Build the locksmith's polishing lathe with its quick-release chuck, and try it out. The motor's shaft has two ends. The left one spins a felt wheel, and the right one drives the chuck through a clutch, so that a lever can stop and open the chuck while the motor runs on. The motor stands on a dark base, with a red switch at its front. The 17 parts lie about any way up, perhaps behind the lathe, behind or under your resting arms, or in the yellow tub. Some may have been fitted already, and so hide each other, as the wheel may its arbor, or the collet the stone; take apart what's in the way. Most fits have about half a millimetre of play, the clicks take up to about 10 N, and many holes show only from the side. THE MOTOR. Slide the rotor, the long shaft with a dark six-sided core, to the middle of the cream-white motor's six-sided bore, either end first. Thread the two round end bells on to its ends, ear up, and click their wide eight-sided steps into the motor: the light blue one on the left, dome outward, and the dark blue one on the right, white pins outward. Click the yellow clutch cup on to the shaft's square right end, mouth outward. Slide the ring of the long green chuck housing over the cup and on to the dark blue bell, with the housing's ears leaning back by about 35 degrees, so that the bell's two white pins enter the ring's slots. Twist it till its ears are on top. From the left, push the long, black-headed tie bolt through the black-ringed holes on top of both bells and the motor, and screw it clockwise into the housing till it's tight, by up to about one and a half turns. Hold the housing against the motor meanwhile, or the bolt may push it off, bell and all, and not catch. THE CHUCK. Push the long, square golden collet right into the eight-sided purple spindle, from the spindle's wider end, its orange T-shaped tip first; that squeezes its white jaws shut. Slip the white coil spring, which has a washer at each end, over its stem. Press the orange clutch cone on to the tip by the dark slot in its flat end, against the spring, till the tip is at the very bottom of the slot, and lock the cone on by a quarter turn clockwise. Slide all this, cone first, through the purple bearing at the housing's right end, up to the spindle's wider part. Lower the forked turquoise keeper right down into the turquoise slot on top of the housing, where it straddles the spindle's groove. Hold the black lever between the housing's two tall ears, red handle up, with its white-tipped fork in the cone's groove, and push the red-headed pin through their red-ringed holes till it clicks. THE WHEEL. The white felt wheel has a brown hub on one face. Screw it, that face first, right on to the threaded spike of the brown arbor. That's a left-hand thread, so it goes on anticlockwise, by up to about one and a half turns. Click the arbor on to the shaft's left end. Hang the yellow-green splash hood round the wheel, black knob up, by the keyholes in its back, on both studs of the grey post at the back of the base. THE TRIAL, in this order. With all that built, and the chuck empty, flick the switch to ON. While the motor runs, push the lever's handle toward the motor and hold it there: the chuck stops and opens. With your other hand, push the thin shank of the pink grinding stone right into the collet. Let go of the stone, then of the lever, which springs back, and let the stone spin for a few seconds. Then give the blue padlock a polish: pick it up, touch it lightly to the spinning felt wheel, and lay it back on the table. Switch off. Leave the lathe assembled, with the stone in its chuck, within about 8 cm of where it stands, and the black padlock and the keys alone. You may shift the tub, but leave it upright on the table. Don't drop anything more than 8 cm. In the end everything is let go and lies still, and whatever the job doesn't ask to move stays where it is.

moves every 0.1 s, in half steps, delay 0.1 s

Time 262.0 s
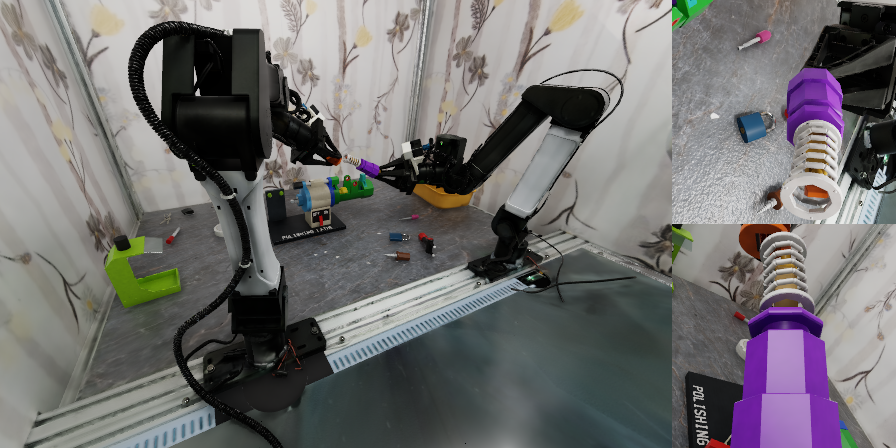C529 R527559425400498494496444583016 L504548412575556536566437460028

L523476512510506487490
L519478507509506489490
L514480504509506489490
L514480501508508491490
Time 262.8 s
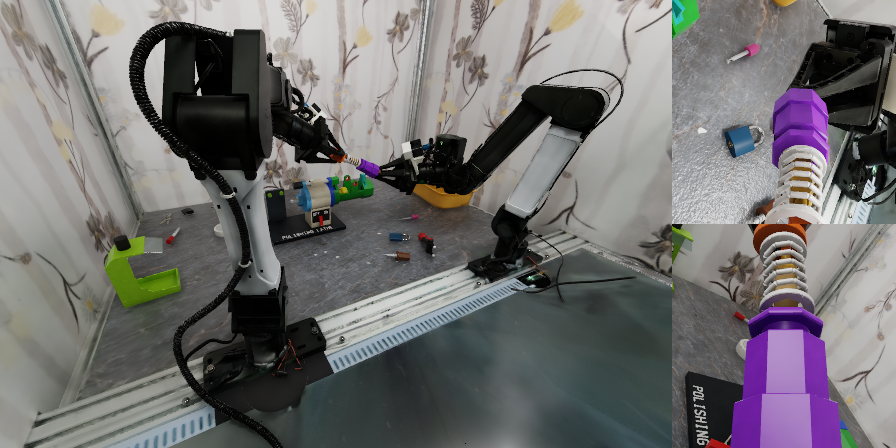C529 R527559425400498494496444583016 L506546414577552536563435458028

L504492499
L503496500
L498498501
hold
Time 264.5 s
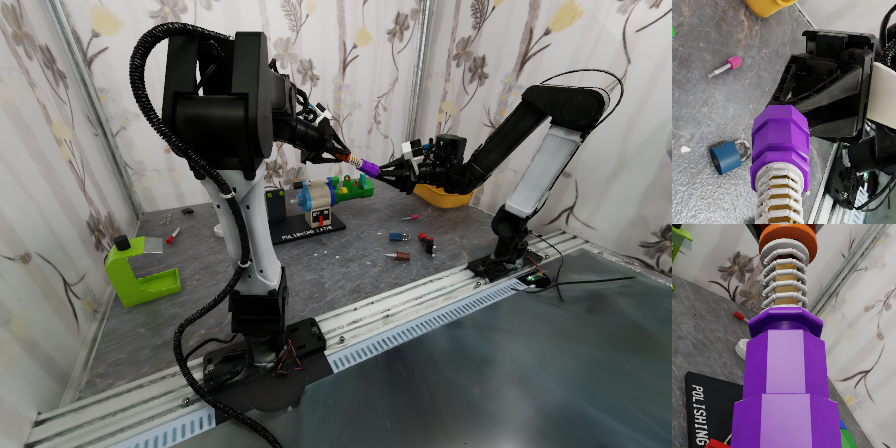C529 R527559425400498494496444583016 L510547415580548536560434454028

L501504502500496503490
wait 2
R499490496503498503490 L506508501498498501490
R498482491505494506490 L511512501497500500490
R497480490506494508490 L511514501
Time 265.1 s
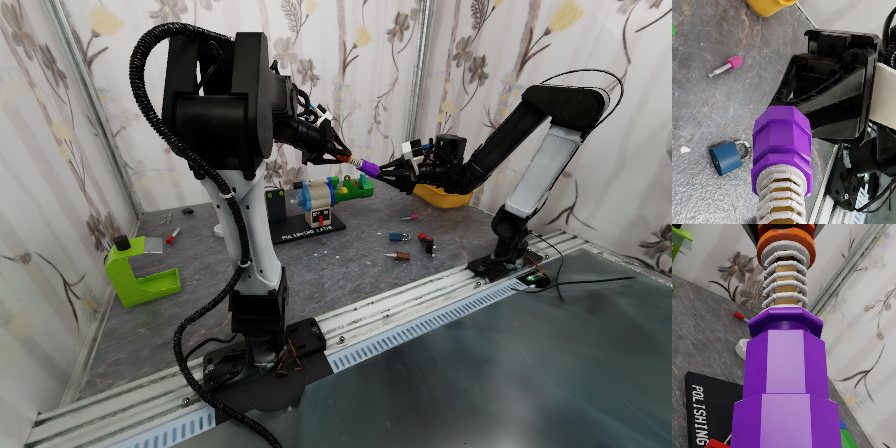C529 R527559425400498494496444583016 L510547415580548536560434455028

R497474487509494508490 L513516500496502501490
R496470485511492509490 L511520501493502501490
R496466483512490511490 L513524500493502501490
R493460480513490513490 L516526500493502501490
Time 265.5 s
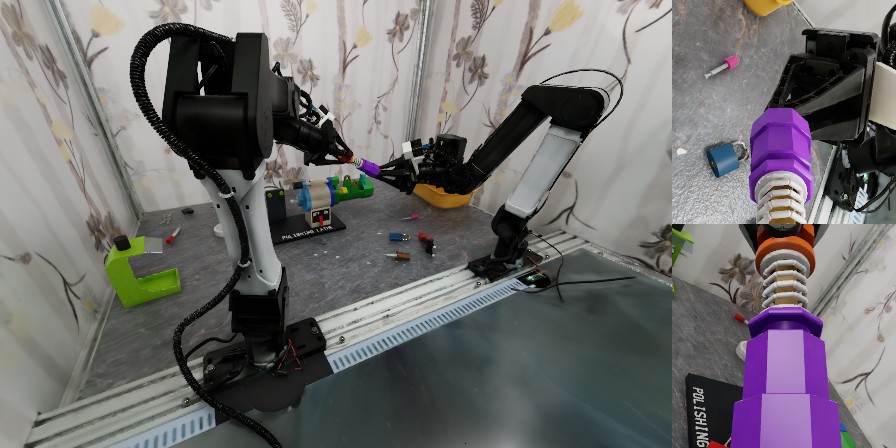C529 R527559425400498493496444583016 L511548415580548536559434454028

R494456477517488514490 L517526499491502502490
R494454477517488514490 L517528499491502502490
R494454477517488514490 L517528499491502502490
R494454477517488514490 L517528499491502502490
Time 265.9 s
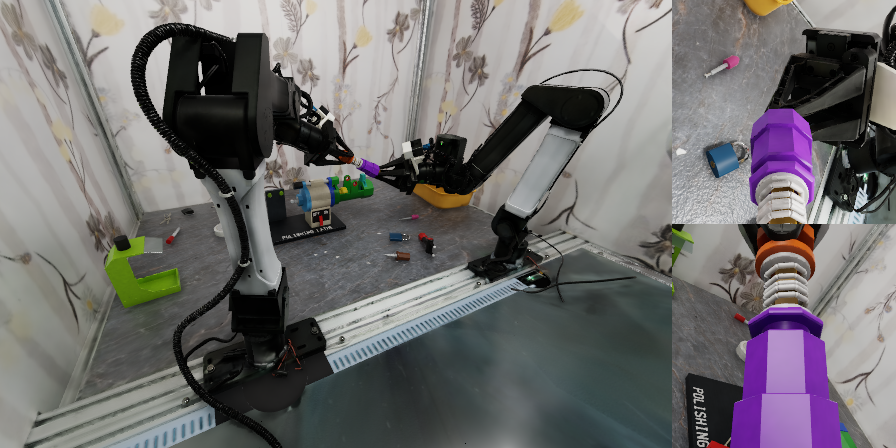C529 R527559425400498493496444583016 L511548415580548536559434454028

R494454477517488514490 L517528499491502502490
R494454477517488514490 L517528499491502502490
R494454477517488514490 L517528499491504502490
R494454477517488514490 L517528499493504501490
R494454477517488514490 L517528499493504501490
R494454477517488514490 L517528499493504501490
R494454477517488514490 L516528497512514511490
R492454475517488514490 L516528497531526518490
R492454475517488514490 L516528497556540529490
R494454474517488514490 L517528496573550538490
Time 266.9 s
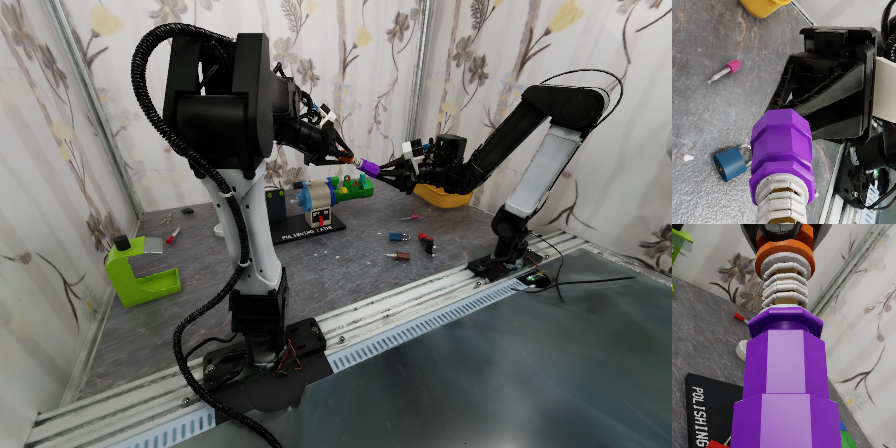C529 R527559425400498494496444583016 L511548416580548536559441446028

R492454475517488514490 L517528496586558543490
R494454474517488514490 L517528496592562545490
R494454474517486514490 L517526496595564546490
R494454474517486514490 L517526496597564547490
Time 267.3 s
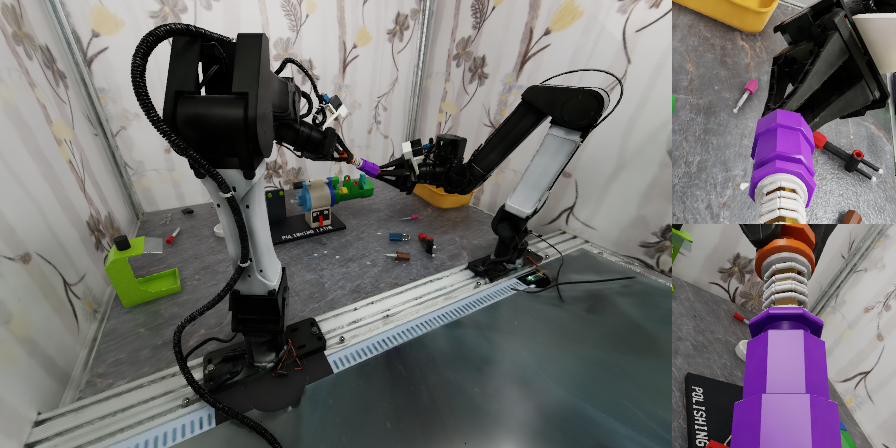C529 R527559425400498494496444583016 L511549416580548536550481415028

R494454474517486514490 L517526496590562545490
R494454474517486514490 L519526495584558542490
R494454474517486514490 L519526495573552538490
R494454474517486514490 L519526495564548533490
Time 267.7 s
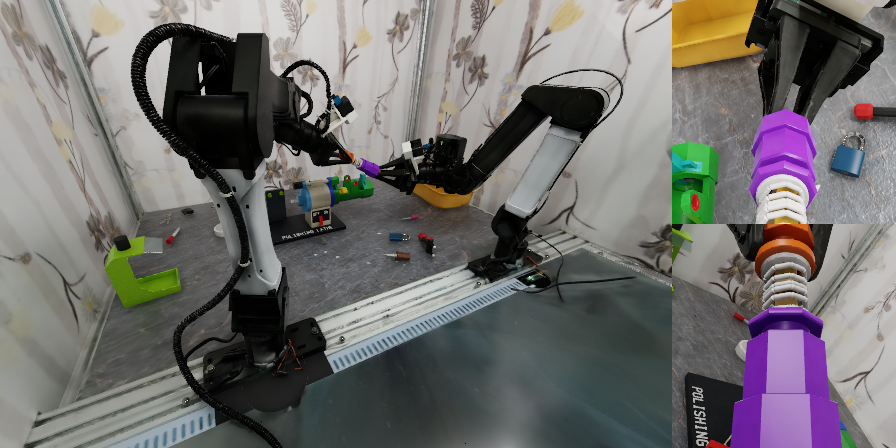C529 R527559425400498494496444583016 L511549416580548537521535409028

R494454474517486514490 L518528493551540527490
R494452474517488514490 L518528493540534524490
R494454474517488514490 L518528493524524516490
R492454475517488514490 L519528492511518509490
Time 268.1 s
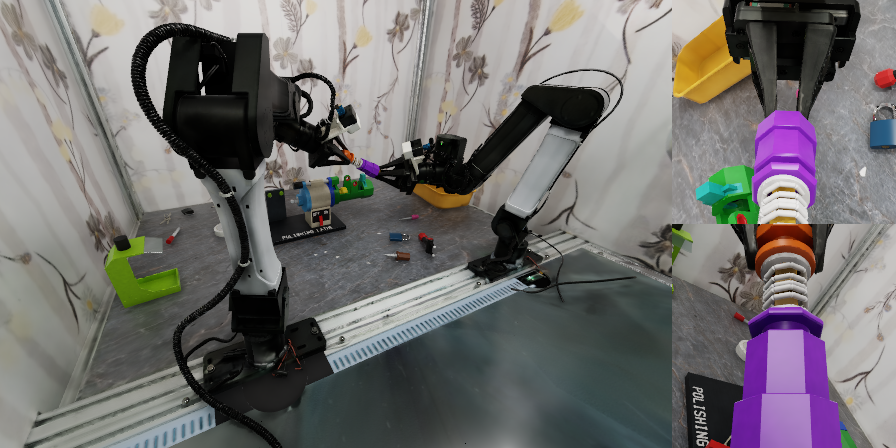C529 R527559425400498494496444583016 L510549417580548537502559420028

R494454474517488514490 L519528492502512506490
R494454474517488514490 L519528492495508504490
R494454474517488514490 L519528492493506501490
R494454474517488514490 L519528492491506502490
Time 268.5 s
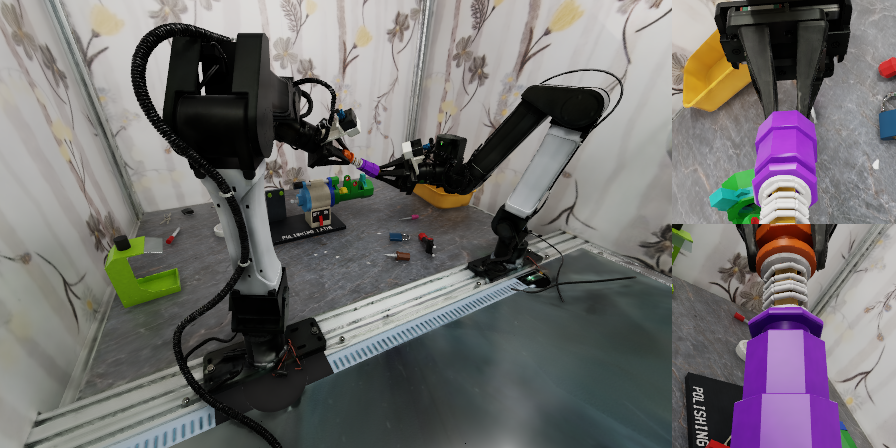C529 R527559425400498494496444583016 L510549417580548537498563422028

R494452474517488514490 L519528492491506502490
R492452475517488514490 L519528492490506501490
R497476487509494508490 L509514495496502501490
R500500500500500500490 L500500500500500500490
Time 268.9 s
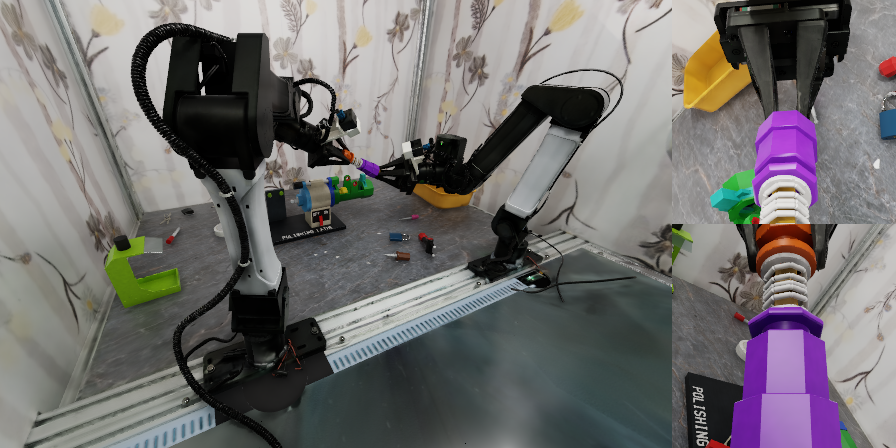C529 R527559425400498494496444583016 L510549417580548537498563423028

L500502500500500500515
L501502502500500500515
L503502500498500501513
hold
hold
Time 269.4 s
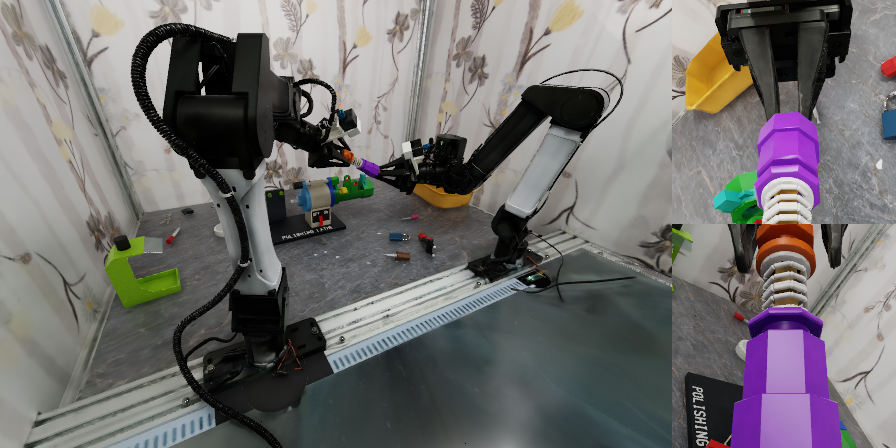C529 R527559425400498494496444583016 L511549417580548537497564423041

L497504500
L497504500
L497504500
R514494520509502498490 L472490492496496501500
R530492542518504493490 L446476482494496499500
R543488561526506491490 L427462475494494499500
